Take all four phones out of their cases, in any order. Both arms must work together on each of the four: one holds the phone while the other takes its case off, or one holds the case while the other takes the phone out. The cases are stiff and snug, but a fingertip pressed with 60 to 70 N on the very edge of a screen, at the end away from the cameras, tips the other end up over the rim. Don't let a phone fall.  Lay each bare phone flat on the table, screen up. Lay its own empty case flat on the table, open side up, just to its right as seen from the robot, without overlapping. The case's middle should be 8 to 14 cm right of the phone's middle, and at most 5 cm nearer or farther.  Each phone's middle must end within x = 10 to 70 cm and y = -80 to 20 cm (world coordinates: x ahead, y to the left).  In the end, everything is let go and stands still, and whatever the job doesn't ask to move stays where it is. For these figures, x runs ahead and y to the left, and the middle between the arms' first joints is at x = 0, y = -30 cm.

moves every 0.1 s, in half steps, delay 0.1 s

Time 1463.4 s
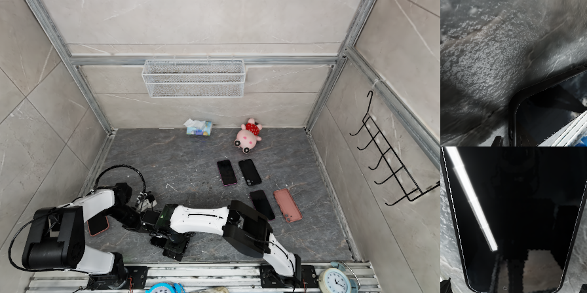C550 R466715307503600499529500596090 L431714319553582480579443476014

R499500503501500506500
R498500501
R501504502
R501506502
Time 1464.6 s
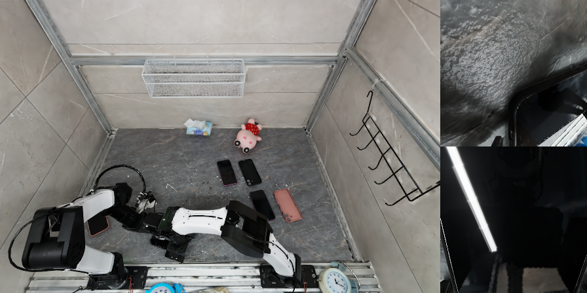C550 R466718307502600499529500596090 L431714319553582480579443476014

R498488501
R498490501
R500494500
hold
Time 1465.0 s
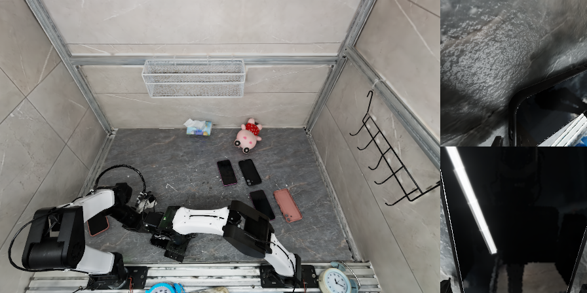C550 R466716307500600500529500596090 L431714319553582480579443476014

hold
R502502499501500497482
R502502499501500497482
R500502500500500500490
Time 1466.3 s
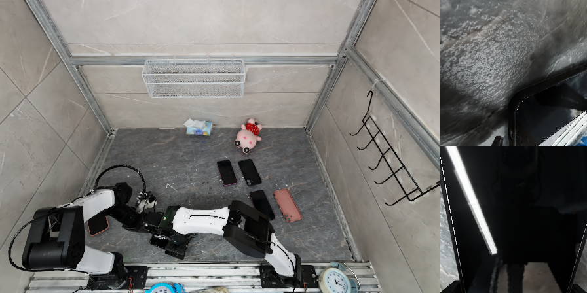C550 R466716307500600499529501596078 L431714319553582480579443476014

R502502499500500500507
hold
hold
hold
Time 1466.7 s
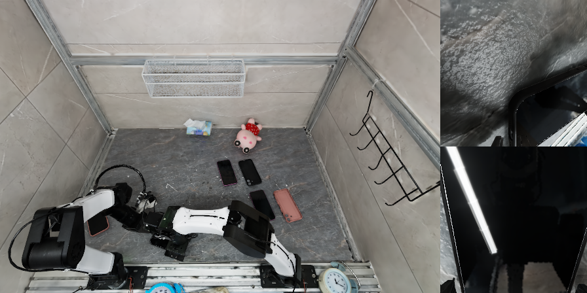C550 R466716307500600499529500596084 L431714319553582480579443476014

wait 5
R498492501
R498486501
R498482501
R498480501
R496480500
R494480501
R494480501
R492480502
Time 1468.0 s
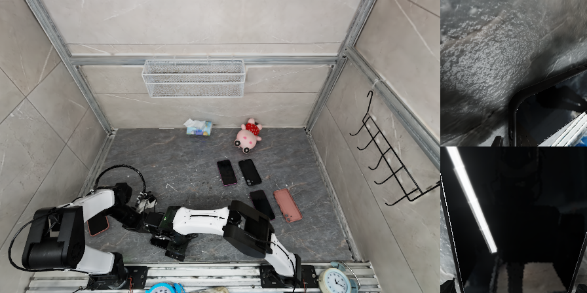C550 R467717307501600499529500596084 L431714319553582480579443476014

R492480502
R492482502
R497490502
hold
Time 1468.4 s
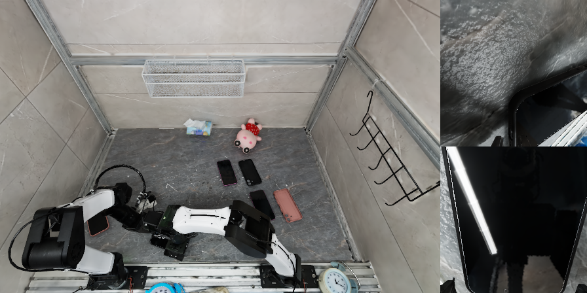C550 R465714307499600500529501596084 L431714319553582480579443476014

hold
R502502499499500498487
R500502500499500498487
R500502500499500498492
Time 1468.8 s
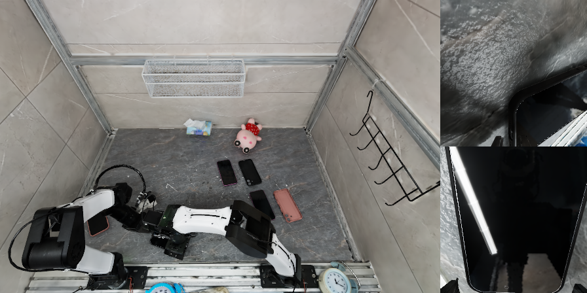C550 R466714307500600500529501596076 L431714319553582480579443476014

hold
R500506500
R500506500
R500506500
R502506499
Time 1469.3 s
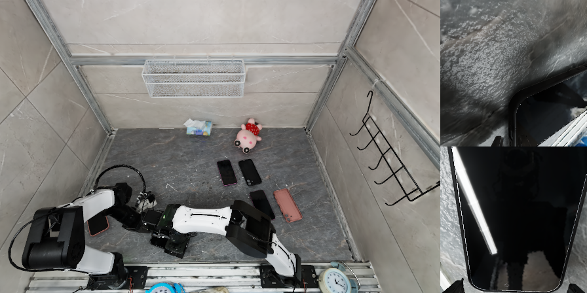C550 R465713307499600500529501596072 L431714319553582480579443476014

R502508499
R502508499
R502508499
R502508499
R503508501
R503508501
R502506499
hold
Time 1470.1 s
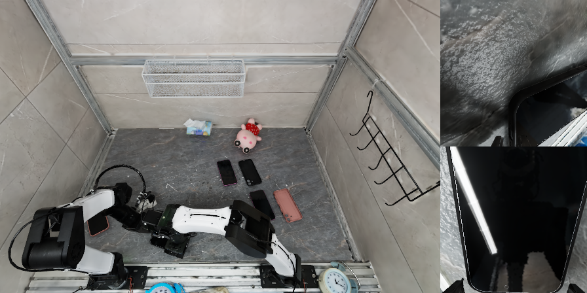C550 R465714307500600500529501596072 L431714319553582480579443476014

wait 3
L503502501
L504504500
L507508500
L509510499
L508508498
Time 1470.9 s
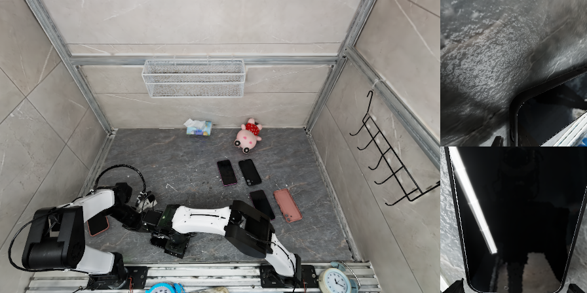C550 R465714307500600499529501596072 L431714319553582481579443475014

L506508494
L507506491
L507506491
L506506490
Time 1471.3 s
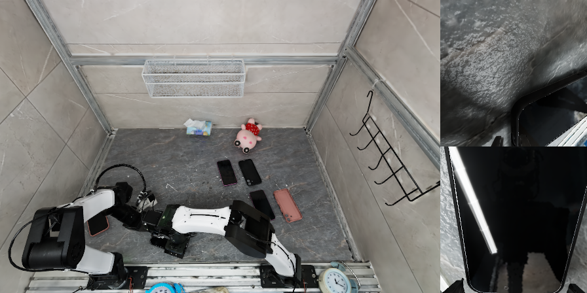C550 R465714307500600499529501596072 L432715320553583482579444475014

L504506491
L504506491
L503504494
L502502496
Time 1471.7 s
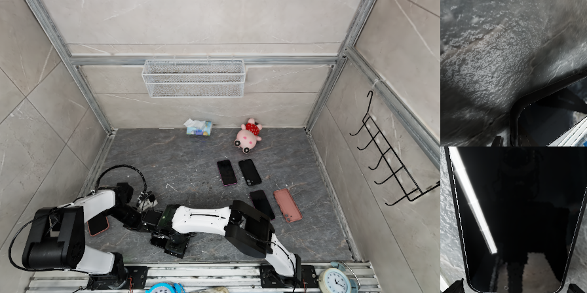C550 R465714307500600499529501596072 L432715319553583481579444476014

hold
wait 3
R500502500
R500506500
R500510500
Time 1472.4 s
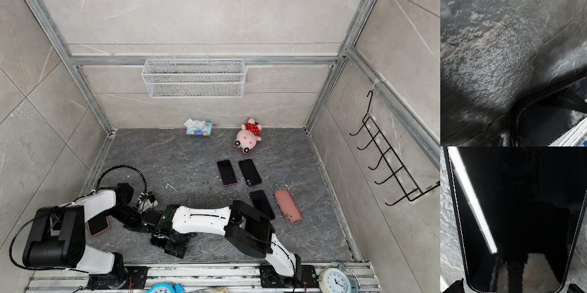C550 R466714307501600499529501596072 L432715319553583480579444476014

R500510500
R500514500
R503514501501500497500
R504518500
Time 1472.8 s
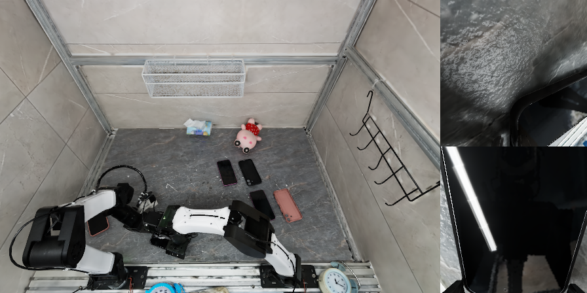C550 R467715307501600499529500596072 L432715319553582480579443476014

R506522499500500496500
R508528498499500494500
R512532497498500492500
R512530497498500492500
R512530497498500492500
R511530496498500492500
R511530496498500492500
R512530497498500492500
R512530497498500492500
R512530497498500492500
R511530496498500492500
R511530496498500492500 L503500498
R511530496498500492500 L507500496
R512530497498500492500 L507500496
R512530497498500492500 L506500499
R512530497498500492500
R511530496498500492500
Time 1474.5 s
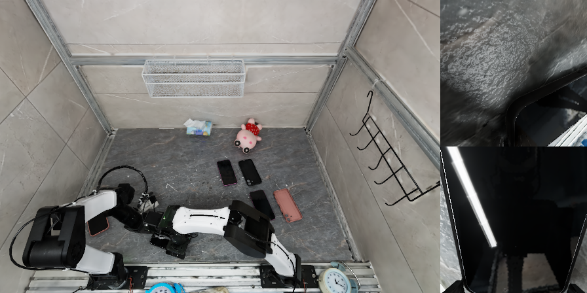C550 R467715307501600499529500596072 L433716318553582479579443476014

R511530496498500492500
R512530497499500491500
R512530497499500491500
R512530497498500492500
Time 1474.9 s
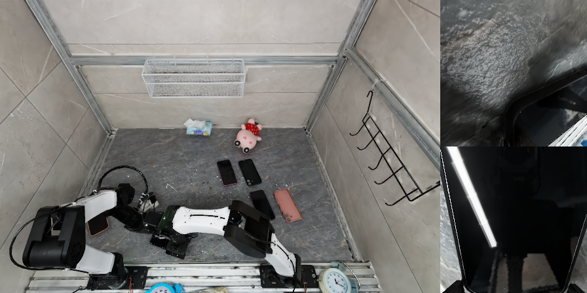C550 R467715307501600499529500596072 L433716318553582480579443477014

R512530497498500492500
R512530497498500492500
R511530496498500492500
R511530496498500492500
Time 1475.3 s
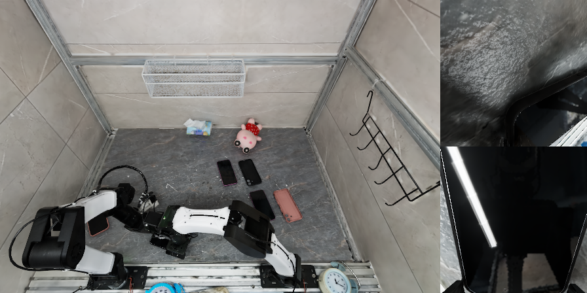C550 R467715307501600499529500596072 L433715319553582480579443477014

R512530497498500492500
R512530497498500492500 L497500495
R512530497498500492500 L497498490
R511530496498500492500 L498498492
R511530496498500492500 L497498495
R511530496498500492500
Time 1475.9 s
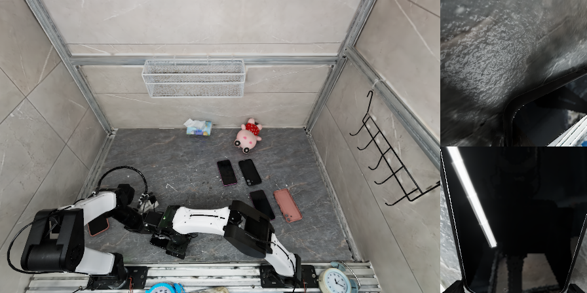C550 R467715307501600499529500596072 L433715318553582481579443476014

R512530497498500492500 L498500497
R512530497498500492500 L498500497
R512530497498500492500 L498500497
R511530496499500491500 L498500497
R512530497499500491500 L500500496
R512530497498500492500 L500500496
R512530497498500492500
R512530497498500492500
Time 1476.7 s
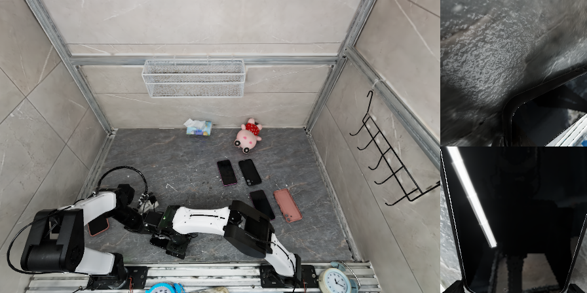C550 R467715307501600499529500596072 L433715318553582480579443476014

R511530496498500492500
R512530497498500492500
R511530496498500492500
R512530497498500492500 L501504497498502501500
R511530496498500492500 L503506494496504500500
R512530497498500492500 L502510492493502500500
R511530496498500492500 L501512490491502501500
R512530497498500492500 L502512487491502501500
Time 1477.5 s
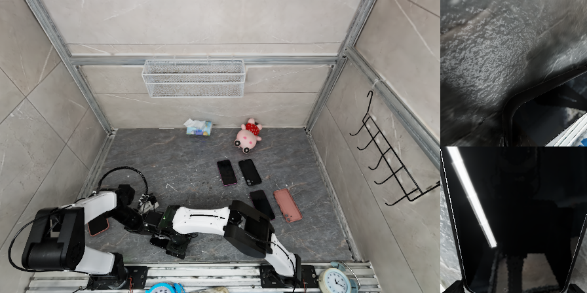C550 R467715307501600499529500596072 L433716317553582478579443477014

R511530496498500492500 L504510486491502501500
R512530497499500491500 L504512479491504501500
R511530496499498491500 L504514472489504502500
R512530497498500492500 L502516476490504503500
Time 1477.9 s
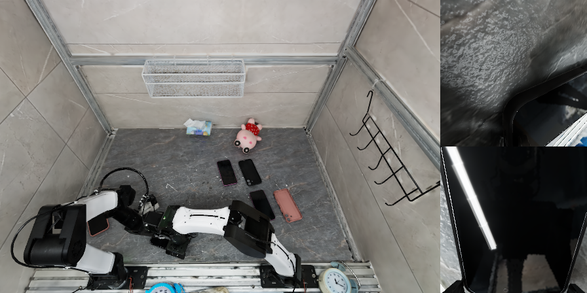C550 R467715307501600499529501596072 L433717316554581476578442478013

R512530497498500492500 L501518481493504504500
R512530497498500492500 L496526486497506506500
R511530496498500492500 L496530489500506507500
R512530497498500492500 L495536491501508509500
R512530497498500492500 L494542494503508510500
R512530497498500492500 L493546495504508511500
R511530496498500492500 L492550498507510512500
R511530496498500492500 L492552502507510512500
R511530496498500492500 L493550504510510513500
R512530497498500492500 L491548505510510513500
R512530497498500492500 L491548505512510512500
R512530497499500491500 L491548505510510513500
R511530496499500491500 L491548505510510513500
R512530497498500492500 L491548505510510513500
R512530497498500492500 L491548505512510512500
R512530497498500492500 L491548505510510513500
R511530496498500492500 L491548505510510513500
R512530497498500492500 L491548505510510513494
R512530497498500492500 L491548505510510513494
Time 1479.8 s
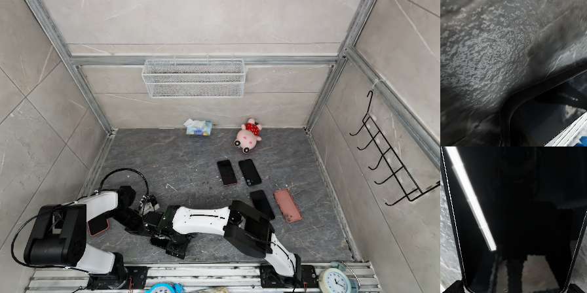C550 R467715307501600499529501596072 L434717316554581476578441478013

R512530497498500492500 L491548505510510513495
R511530496498500492500 L490550499508510514490
R511530496498500492500 L490548499505510513504
R511530496498498492500 L490544503508508514500
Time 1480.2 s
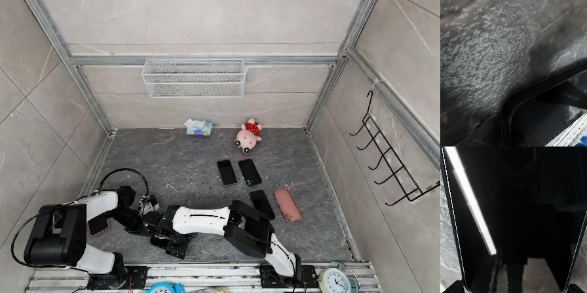C550 R467715307501600499529501596072 L433717316554581476578441478011

R512530497498500492500 L490544503507508512500
R512530497499500491500 L492544502507508512500
R512530497499500491500 L490544503507508512500
R512530497498500492500 L490544503507508512500
R512530497498500492500 L490544503507508512500
R512530497498500492500 L490544503507508512500
R511530496498500492500 L490542503508508514500
R511530496498500492500 L490542503508508514500
R511530496498500492500 L490544503507508512500
R512530497498500492500 L492544502507508512500
R512530497498500492500 L490548503506508515500
R512530497498500492500 L488550503507508517500
R511530496498500492500 L488550503507508517500
R511530496499500491500 L489548504509508516500
R512530497499500491500 L488550503509508516500
R512530497498500492500 L488550503507508517500
R512530497498500492500 L488550503506508515500
R512530497498500492500 L488550503506508515500
R512530497498500492500 L489548504509508516500
R512530497498500492500 L489548504509508516500
R511530496498500492500 L489548504509508516490
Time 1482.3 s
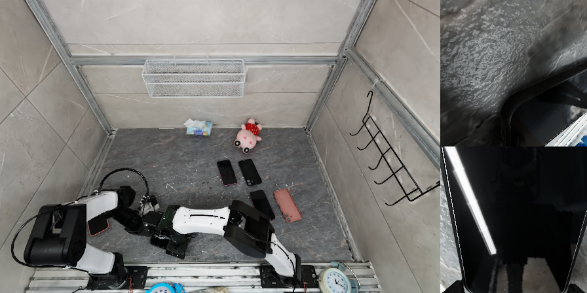C550 R467715307501600499529501596072 L433717316554581476578441477011

R511530496498500492500 L488550503507508517491
R511530496498500492500 L488550503509508516491
R512530497498500492500 L488550503507508517491
R512530497498500492500 L488550503506508515491
R512530497498500492500 L488550503506508515492
R511530496499498491500 L489548504509508516492
R511530496499498491500 L489548504509508516492
R512530497498500492500 L489548504509508516492
R512530497498500492500 L488550503508508514492
R512530497498500492500 L488548503509508516492
R511530496498500492500 L488548503509508516492
R512532497498500492500 L488550503508508514492
R512530497498500492500 L489550502506508515492
R512530497498500492500 L489550502506508515492
R511530496498498492500 L489548504509508516492
R511532496498498492500 L489548504509508516492
R511532496498500492500 L489548504509508516492
R512530497498500492500 L489550502506508515492
R512530497499500491500 L489550502506508515492
R512530497499500491500 L488550503508508514492
R512532497498500492500 L489548504509508516492
R512530497498500492500 L489548504509508516492
R512532497498500492500 L489548504508508514493
R511532496498500492500 L490548503508508514493
R511532496498500492500 L489548504508508514493
R511532496498500492500 L489548504509508516493
R512532497498500492500 L490548503508508514493
R512532497498500492500 L489548504508508514493
R512532497498500492500 L490548503508508514493
